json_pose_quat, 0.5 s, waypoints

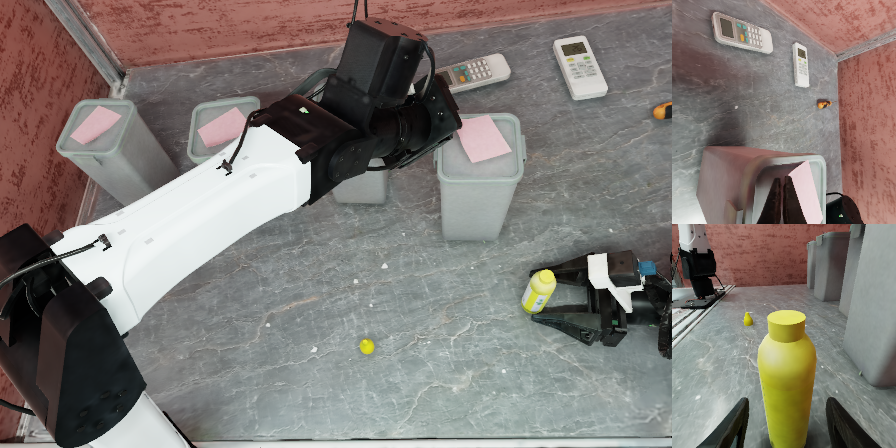R 248 -140 35, 8 99 -8, 100 -8 -2, 56. L 410 -21 201, 58 -53 -62, 5 -74 67, 1. Camera 8 4 697, 46 18 -87, 8 -98 -16
{"right": {"position": [0.248, -0.140, 0.035], "rotation": [0.464, -0.545, -0.493, -0.495], "gripper": 0.056}, "left": {"position": [0.410, -0.021, 0.201], "rotation": [0.337, 0.892, 0.132, 0.273], "gripper": 0.001}}

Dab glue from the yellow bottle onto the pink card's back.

{"left": {"position": [0.406, -0.021, 0.195], "rotation": [0.340, 0.894, 0.120, 0.265], "gripper": 0.000}}
